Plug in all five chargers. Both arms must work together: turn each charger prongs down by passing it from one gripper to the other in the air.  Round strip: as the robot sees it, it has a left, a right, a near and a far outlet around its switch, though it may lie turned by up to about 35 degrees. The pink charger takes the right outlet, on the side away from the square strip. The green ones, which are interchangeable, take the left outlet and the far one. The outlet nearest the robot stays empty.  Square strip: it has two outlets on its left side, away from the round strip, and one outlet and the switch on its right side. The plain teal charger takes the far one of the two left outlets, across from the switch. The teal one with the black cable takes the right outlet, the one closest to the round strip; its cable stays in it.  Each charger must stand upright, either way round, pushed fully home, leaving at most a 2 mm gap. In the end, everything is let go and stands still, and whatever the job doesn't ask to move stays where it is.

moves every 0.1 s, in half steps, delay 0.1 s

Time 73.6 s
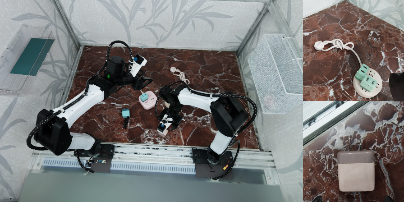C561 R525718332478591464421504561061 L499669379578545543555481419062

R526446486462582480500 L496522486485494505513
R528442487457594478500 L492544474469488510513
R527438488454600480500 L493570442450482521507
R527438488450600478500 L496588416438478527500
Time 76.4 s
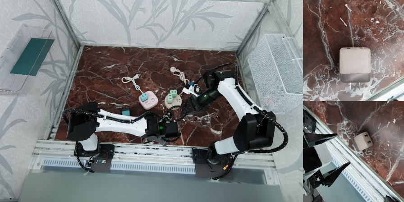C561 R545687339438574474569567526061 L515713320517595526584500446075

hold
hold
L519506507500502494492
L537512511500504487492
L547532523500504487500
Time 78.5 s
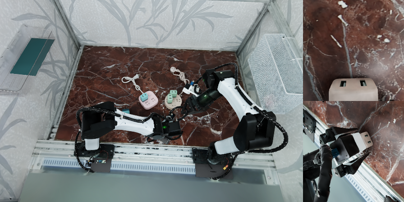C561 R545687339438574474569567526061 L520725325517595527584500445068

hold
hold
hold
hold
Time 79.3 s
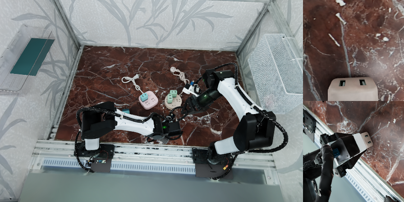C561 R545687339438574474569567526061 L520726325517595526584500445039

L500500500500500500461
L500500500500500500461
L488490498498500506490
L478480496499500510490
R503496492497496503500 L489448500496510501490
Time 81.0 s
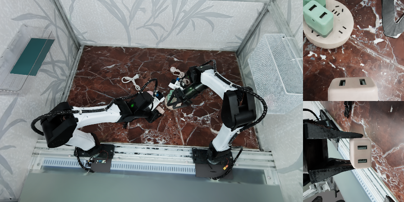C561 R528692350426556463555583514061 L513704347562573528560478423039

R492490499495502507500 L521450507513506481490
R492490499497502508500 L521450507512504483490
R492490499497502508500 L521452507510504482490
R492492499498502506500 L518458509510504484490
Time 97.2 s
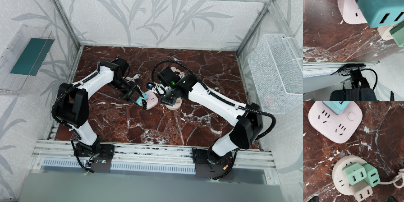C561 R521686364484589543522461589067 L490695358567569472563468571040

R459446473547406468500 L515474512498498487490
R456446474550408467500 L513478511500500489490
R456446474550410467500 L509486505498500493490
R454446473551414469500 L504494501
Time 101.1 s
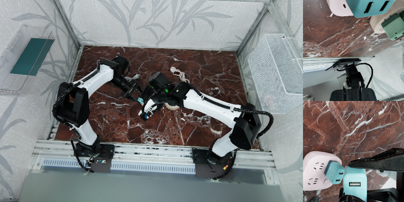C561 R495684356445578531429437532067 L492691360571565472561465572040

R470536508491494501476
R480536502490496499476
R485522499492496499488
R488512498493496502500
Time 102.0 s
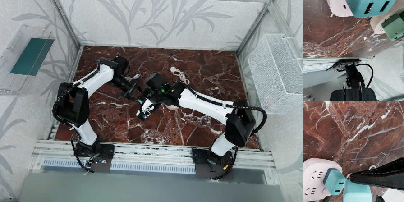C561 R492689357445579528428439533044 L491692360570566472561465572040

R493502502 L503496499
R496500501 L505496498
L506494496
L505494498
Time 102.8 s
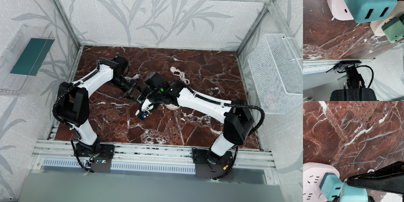C561 R490689357443578525429438532026 L491692360570566473561466572040

R506506502499504497474 L503496499
R506506502499504497474 L503496499
R506506502 L496494488496502501524
R504506499 L490492480491504501524
R513514492494502494490 L470474483491506501522
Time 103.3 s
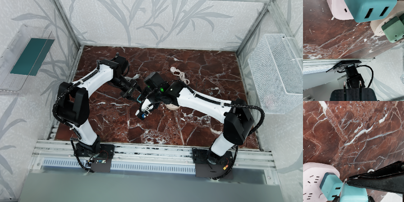C561 R490689357444579525428438533026 L491692360570565472560466572051

R519516483491500490490 L450464493494506504500
R531516483477502486490 L437462512499500504500
R539518484466506482490 L431470522498496506500
R551510499445516476490 L436492531500490506500
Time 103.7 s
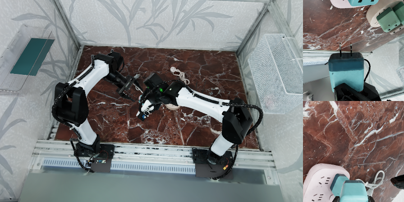C561 R494693356450584520425447540026 L485683363573563473558465574062

R563504507429524473490 L444506538502486505500
R569498520416532475490 L457516525502490507500
R574498520407538476490 L469516517500494506500
R565500521411536481490 L481516506500500506500
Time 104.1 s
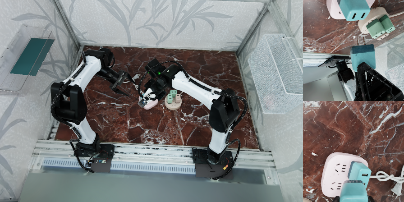C561 R500693366461592505430467563026 L479682368575563479552464578062

R553498517420534487490 L486516504500502506500
R531506509442524497490 L487516502502502507500
R515512505461516501490 L487516502502502507500
R498522495479506505490 L487516500502502507500
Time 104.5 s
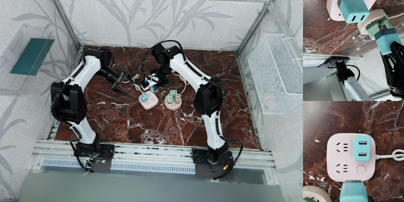C561 R507696380465593486443490582026 L478682368575563479551464578062

R483528494492500510490 L487516500502502507500
R489528477491498507490 L487514500500502506500
R498526463486496504490 L489514500500502506500
R498506463486496504490 L490514499500502506500
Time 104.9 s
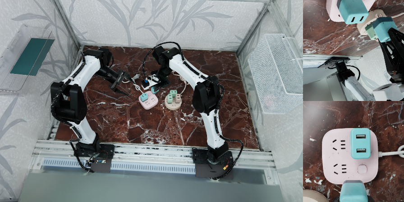C561 R507702381465592484446494584026 L478682369575563480552464577062

R494490468490496505490 L493510495
R494486470492496506490 L495506496
R495486473492496506490 L498504495
R495486473492496506490 L499502496
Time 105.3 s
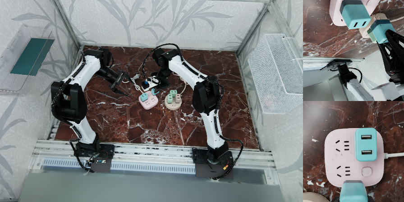C561 R507704380465592483446496584026 L477683369573565480553464577062

R497486473492496506490 L499502496
R499488474492496506490 L499500496
R499486478494496504490
R501484485
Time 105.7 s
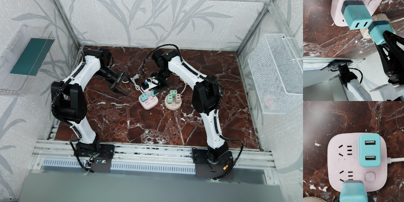C561 R506705378464591479446498584026 L477684368573565479553465577062

R501482492
R501486496
R503494499
hold
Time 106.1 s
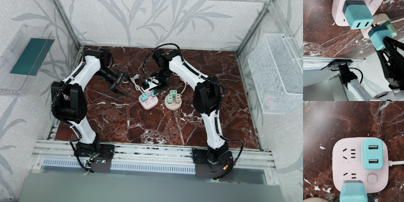C561 R506702377463590479445497584026 L477684368573565479553465577062

R502504501
R501504503
R501504503
R501504503
R501504503
R501504503
R501504503
R501504503
R501504503
R501504503
R501504503
hold
R497508501
R496512501499500497490
R490522499497498497490
R484534498498498495490
R482536498498498495490
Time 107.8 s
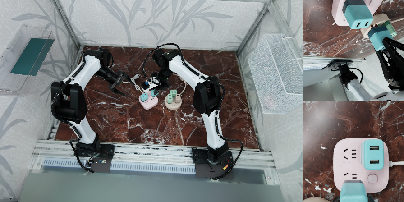C561 R506702376463590478444497583026 L477684368573565479553465577062

R481536500498498495490
R487528506
R492520510
R494516511
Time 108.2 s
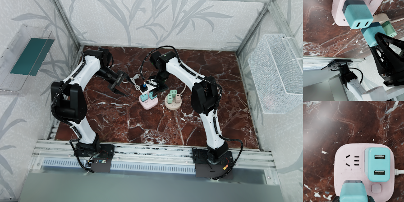C561 R505705375465590475443500582026 L477684368573565479553465577062

R494512511
R494512511
R494512511
R494510511
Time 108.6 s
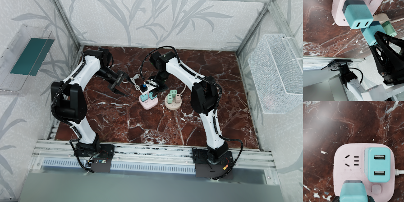C561 R504706375465590476443500582026 L477684368573565479553465577062

R495508507
R499504504
hold
hold
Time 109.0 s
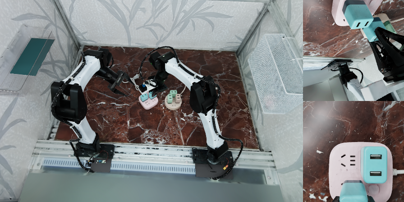C561 R504707376465591476443500582026 L477684368573565479553465577062

hold
R500500500
R499502497
R499504497498500499490
R499508497
R499508496
R499510496496500499490
R499510496
R501512496
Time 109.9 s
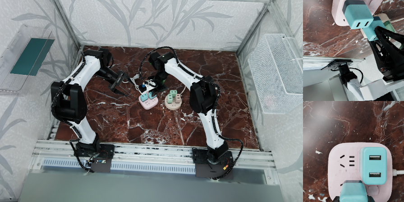C561 R503708376466591476443500582026 L477684368573565479553465577062

R501510496496500499490
R501508496
R501512496494500498490
R501514496
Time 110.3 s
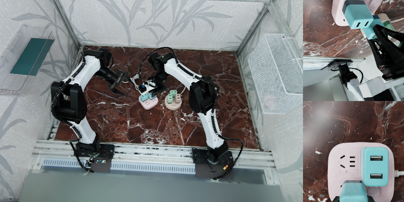C561 R503709376466591476443501582026 L477684368573565479553465577062

R504518495494500498490
R504518495494500498490
R504516495
R505520493
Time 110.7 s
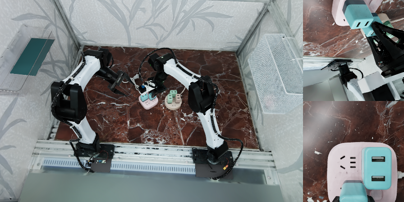C561 R503711376467591475443502582026 L477684368573565479553465577062

R507524492494500498490
R508528488494500498490
R509532486493500495490
R512538485493500495490
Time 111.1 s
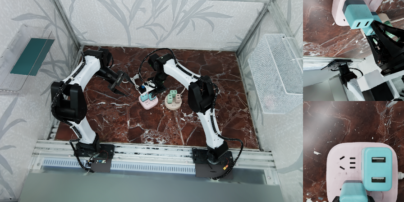C561 R503711376467591475443502582026 L477684368573565479553465577062

R514542486491500495490
R514546484491500495490
R515544482491500495490
R515542482492498493490
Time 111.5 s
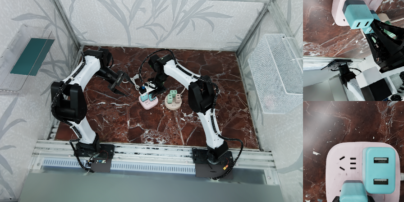C561 R503712376466591475444502583026 L477684368573565479553465577062

R516548480490498492490
R518552479489498490490
R519558477487498489490
R521562476485498488490
R521562476485498488490
R523568472483498488490
R523574470482498485490
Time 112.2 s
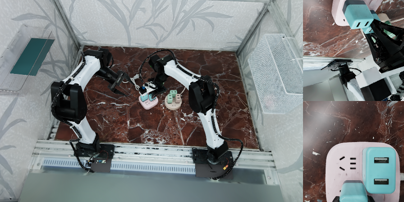C561 R503712376466590475444501583026 L477684368573565479553465577062

R526578469482498485490
R500500500500500500490
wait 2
R501504498
R504502495497500497520
R505500491497500497520
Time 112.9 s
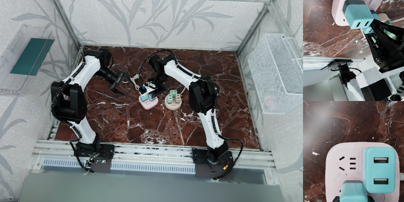C561 R503712376465590475444501583026 L477684368573565479553465577062

R508496490495500496540
R512492485493500495536
R517484483491498495524
R521478482490498492507
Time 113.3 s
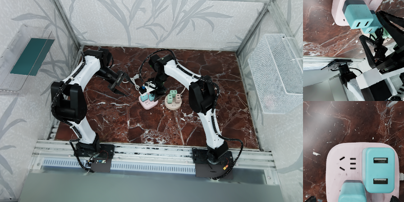C561 R504712375466590475444502583079 L477684368573565479553465577062

R530460487489496494500
R539448491489496494500
R547438493489496494500
R554434496489498494500
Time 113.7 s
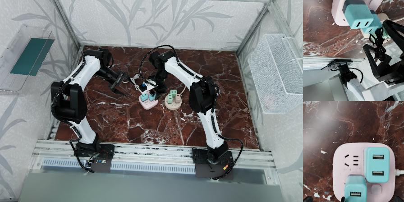C561 R505705376466590474443503582079 L477684368573565479553465577062

R554438498493498495500
R552446497496498499500
R540462495496498499500
R530470498500498500500
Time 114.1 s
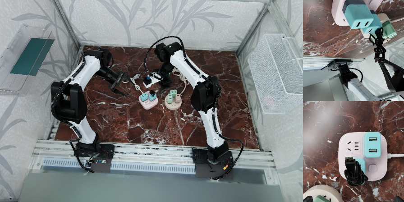C561 R511695379466590475444502583079 L477684368573565479553465577062

R521476495
R516484491
R516486491
R516486491
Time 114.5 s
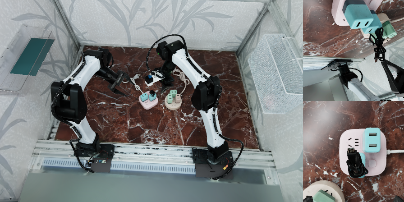C561 R511694379465590475444501583079 L477684368573565479553465577062

R516486491
R513486492
R514486490
R512486489
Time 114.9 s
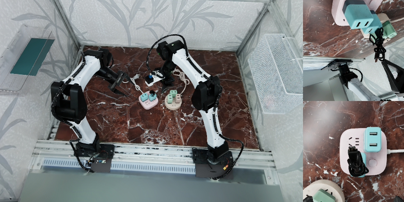C561 R512694380465590475443501582079 L477684368573565479553465577062

R510488489
R509490486
R507494487
R506500489494500498500
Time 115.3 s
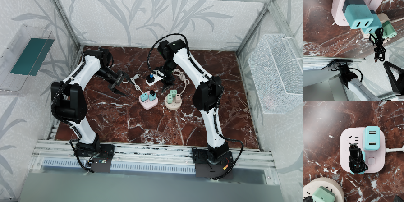C561 R513692379465591477443499582079 L477684368573565479553465577062

R505502491495500496500
R505502491495500496500
R505502491495502496500
R503502491494502498500
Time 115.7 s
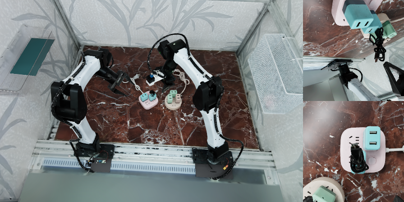C561 R513692379465591477443499582079 L477684368573565479553465577062

R503502491494502498500
R503502491494500498500
R503502491494500498500
R503502491494500498500
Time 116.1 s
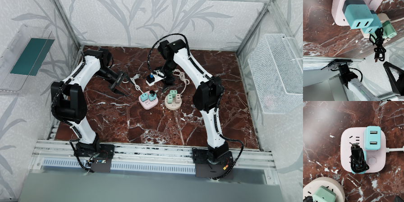C561 R513692379465591477443499582079 L477684368573565479553465577062

R503502491494502498500
R503502491494500498500
R503502491494500498500
R503500491
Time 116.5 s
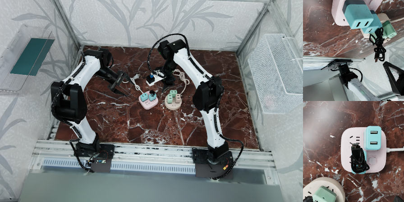C561 R513692379465591476443499582079 L477684368573565479553465577062

R503500491
R503500491
R503500491
R503500491
R503500491
R503500491
R505500491
R503500491
R503500491
R503500491
R505500491
done
